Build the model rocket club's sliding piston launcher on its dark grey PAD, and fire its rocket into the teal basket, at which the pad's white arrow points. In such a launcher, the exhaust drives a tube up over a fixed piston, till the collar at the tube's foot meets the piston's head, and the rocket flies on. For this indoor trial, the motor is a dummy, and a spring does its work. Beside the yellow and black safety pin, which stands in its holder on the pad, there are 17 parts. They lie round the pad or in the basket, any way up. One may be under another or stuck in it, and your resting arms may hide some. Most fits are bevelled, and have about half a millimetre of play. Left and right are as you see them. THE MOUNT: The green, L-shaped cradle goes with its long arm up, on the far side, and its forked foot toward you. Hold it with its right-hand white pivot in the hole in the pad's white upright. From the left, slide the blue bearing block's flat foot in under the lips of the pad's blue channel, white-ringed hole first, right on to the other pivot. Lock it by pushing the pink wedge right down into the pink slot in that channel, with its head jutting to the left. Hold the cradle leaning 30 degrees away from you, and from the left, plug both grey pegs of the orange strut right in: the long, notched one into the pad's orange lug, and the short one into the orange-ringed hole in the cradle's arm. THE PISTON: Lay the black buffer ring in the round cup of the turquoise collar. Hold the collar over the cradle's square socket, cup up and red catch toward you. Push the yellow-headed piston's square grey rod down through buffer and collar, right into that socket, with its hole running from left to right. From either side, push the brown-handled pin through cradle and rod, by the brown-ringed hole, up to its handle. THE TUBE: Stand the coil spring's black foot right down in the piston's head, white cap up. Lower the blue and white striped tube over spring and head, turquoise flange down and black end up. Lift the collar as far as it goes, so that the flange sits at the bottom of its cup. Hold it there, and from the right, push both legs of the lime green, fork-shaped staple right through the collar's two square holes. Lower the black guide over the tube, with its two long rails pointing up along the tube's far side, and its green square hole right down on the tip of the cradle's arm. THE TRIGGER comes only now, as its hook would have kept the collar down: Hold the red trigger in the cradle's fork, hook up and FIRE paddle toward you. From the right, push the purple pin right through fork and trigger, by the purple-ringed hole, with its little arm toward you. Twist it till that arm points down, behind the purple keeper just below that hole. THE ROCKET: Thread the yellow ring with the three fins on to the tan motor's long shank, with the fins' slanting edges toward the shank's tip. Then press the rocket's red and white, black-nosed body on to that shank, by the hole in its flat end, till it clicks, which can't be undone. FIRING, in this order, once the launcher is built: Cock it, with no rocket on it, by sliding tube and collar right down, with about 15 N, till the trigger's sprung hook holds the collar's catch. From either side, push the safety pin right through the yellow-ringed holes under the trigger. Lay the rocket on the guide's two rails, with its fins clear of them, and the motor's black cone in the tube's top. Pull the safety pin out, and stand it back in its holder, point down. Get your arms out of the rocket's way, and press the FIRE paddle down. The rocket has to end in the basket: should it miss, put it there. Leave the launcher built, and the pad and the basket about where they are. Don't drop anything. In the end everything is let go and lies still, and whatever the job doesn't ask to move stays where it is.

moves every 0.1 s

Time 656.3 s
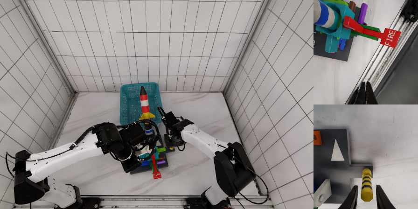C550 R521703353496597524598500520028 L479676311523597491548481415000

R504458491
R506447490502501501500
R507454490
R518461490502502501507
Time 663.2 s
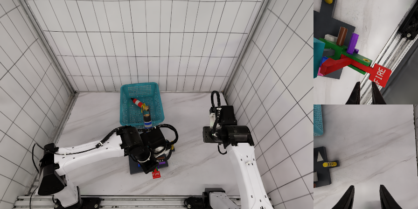C550 R560666346500587549600500500039 L494681313525597494553481417016

L457472520508496491514
L458477520509496491513
L459482521509495492507
L460483521511494491512
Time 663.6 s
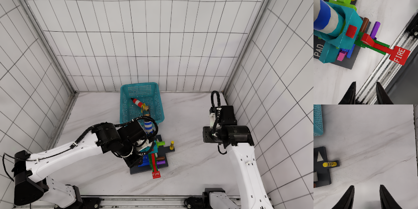C550 R560666346500587549600500500039 L482678318530595500557482420028

L460484521512494491512
L460485520513494492507
L460485521513492493500
L460486521513491495500
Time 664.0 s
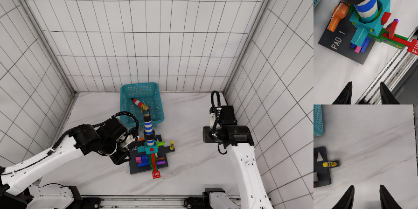C550 R560666346500587549600500500039 L466676324536593511565484425040

L459487520512491496500
L457486519512490497500
L456486517512489499500
L456486515511489500500
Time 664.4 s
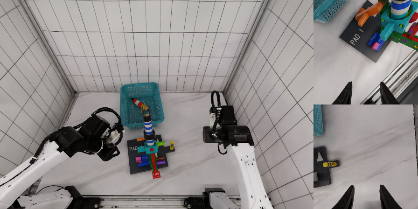C550 R560666346500587549600500500039 L453674329536591523574488434040

L454487512509488502500
L453487510507488503500
L455488506506489504500
L466490502505492504500
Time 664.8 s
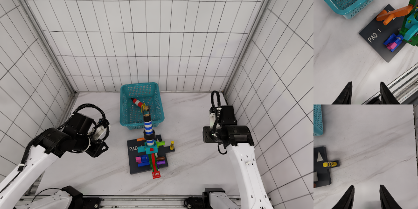C550 R560666346500587549600500500039 L440672333530590532583492445040

L472489499505494504500
L475489498505495504500
L475489499505494503500
L478488499505495503500
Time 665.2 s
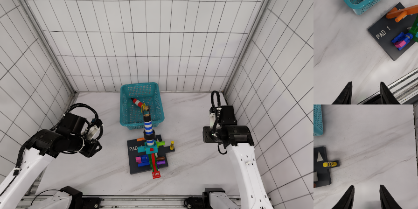C550 R560666346500587549600500500039 L433671333525591534587494451040

L481488499505496502500
L484488499505496502500
L485487499505497502500
L486487499506497502500
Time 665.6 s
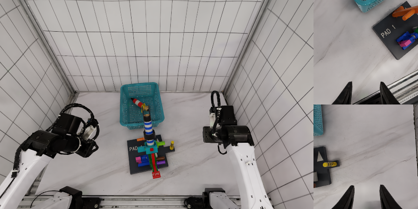C550 R560666346500587549600500500039 L429671333522591534589495455040

L486486500506497502500
L487486500506497502500
L490487500506498502500
L493487500506499501500
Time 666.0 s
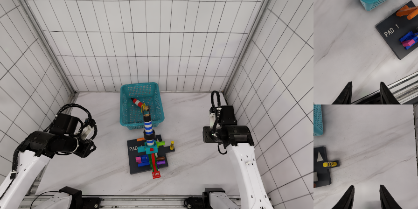C550 R560666346500587549600500500039 L427671332521591535591496458040

L494486501506500501500
L495486501506500501500
L495487501506500501500
L496487501506500501500
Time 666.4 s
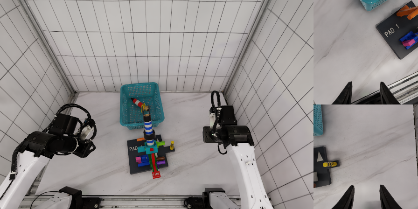C550 R560666346500587549600500500039 L426671332520591535591496458040

L496488501506500501500
L497491501504500501500
L498496501
hold
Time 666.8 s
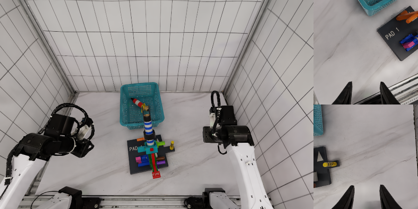C550 R560666346500587549600500500039 L426667332520589540590499457040

hold
hold
hold
hold
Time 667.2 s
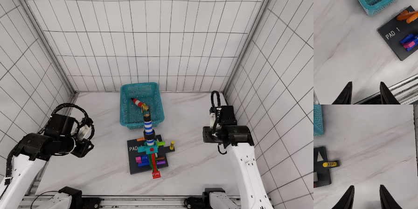C550 R560666346500587549600500500039 L425667332520589540590499457040

hold
hold
hold
hold
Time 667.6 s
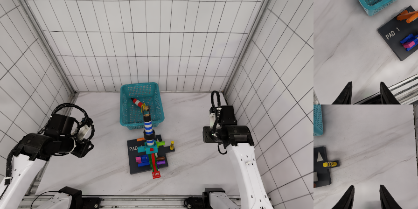C550 R560666346500587549600500500039 L425667332520589540590499457040

hold
hold
hold
hold
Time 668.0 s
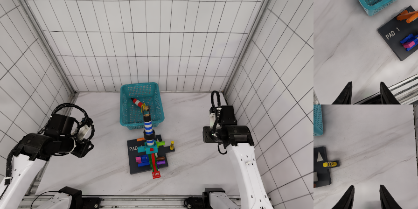C550 R560666346500587549600500500039 L425667332520589540590499457040

done
